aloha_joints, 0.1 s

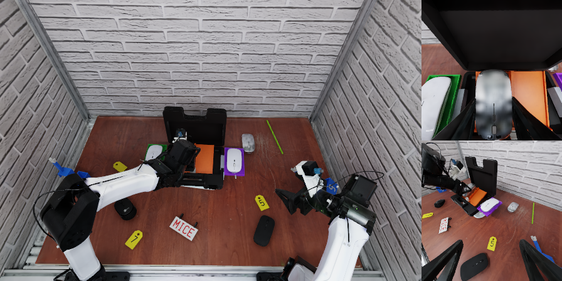R joints -37 51 48 -57 -63 -56, 236 -294 242, 72 56 -41, 61 -79 -1, 92. L joints -41 102 69 -9 -30 -24, 413 51 144, 80 -5 -60, -6 -100 0, 56. Camera -119 -43 881, 63 -1 -77, 0 -100 2
[-0.724, 1.782, 1.207, -0.162, -0.520, -0.426, 0.61, -0.641, 0.887, 0.831, -0.986, -1.092, -0.984, 0.99]

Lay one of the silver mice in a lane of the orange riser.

[-0.715, 1.807, 1.188, -0.124, -0.511, -0.419, 0.53, -0.641, 0.887, 0.831, -0.986, -1.092, -0.984, 1.00]
